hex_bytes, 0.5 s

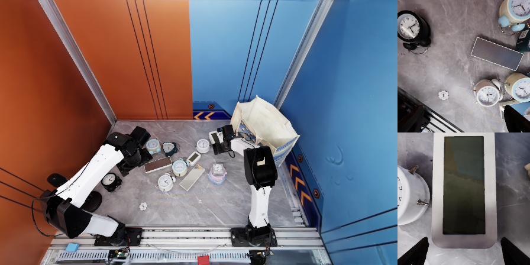R 141 859 596, -15 88 46, 95 1 30, 90. L -289 690 380, -16 97 20, 77 0 64, 94. Camera 901, 0 76 65, 100 0 0

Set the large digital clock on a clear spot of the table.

7F68228C37FC7FD810080800800800800800800000
